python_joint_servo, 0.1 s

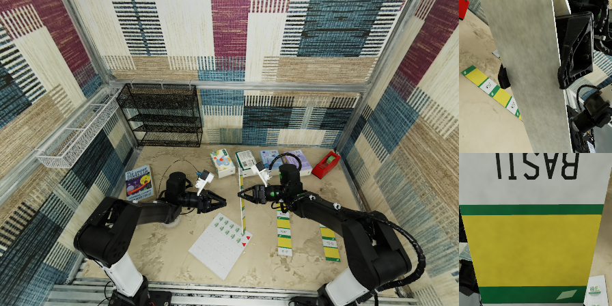R joints 21 92 51 12 -59 24, 319 -31 177, 11 96 -25, 60 -26 -75, 51. L joints -18 98 41 38 72 -21, 293 43 155, -2 -99 -10, -76 -5 65, 27. Camera -102 -1 834, 69 3 -72, 3 -100 -1
right.servo_j([0.368, 1.609, 0.888, 0.202, -1.038, 0.412])
right.gripper.move(0.051)
left.servo_j([-0.311, 1.708, 0.709, 0.658, 1.258, -0.368])
left.gripper.move(0.027)

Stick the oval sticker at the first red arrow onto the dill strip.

right.servo_j([0.377, 1.511, 0.942, -0.211, -0.847, 0.316])
right.gripper.move(0.045)
left.servo_j([-0.313, 1.604, 0.781, 0.043, 1.232, 0.158])
left.gripper.move(0.000)
